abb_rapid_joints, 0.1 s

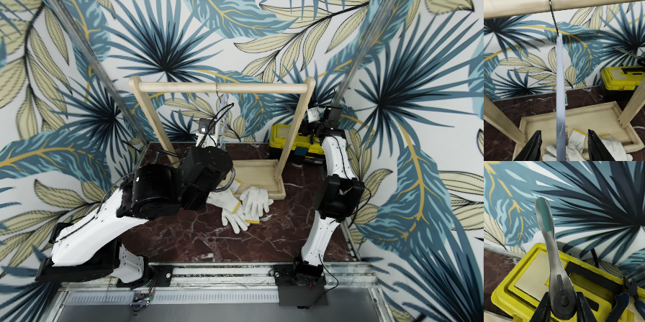R joints -14 122 122 -28 -24 -18, 606 -382 288, 87 20 -45, 26 -96 9, 23. L joints -71 97 127 -64 -60 -26, 269 11 460, 95 -9 -30, -12 -99 -8, 44. Camera -40 -60 796, 62 -2 -78, -1 -100 2
T_ROB_R: MoveAbsJ [-13.7,121.5,121.9,-28.3,-24.2,-18.0], vmax, fine, tool0;
T_ROB_R: g_MoveTo 23.3;
T_ROB_L: MoveAbsJ [-70.5,96.9,126.9,-64.4,-60.3,-26.2], vmax, fine, tool0;
T_ROB_L: g_MoveTo 44.0;

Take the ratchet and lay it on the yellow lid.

T_ROB_R: MoveAbsJ [-10.5,131.0,130.9,-38.0,-26.6,-18.7], vmax, fine, tool0;
T_ROB_R: g_MoveTo 0.0;
T_ROB_L: MoveAbsJ [-70.5,96.4,127.8,-61.2,-62.4,-26.2], vmax, fine, tool0;
T_ROB_L: g_MoveTo 44.2;
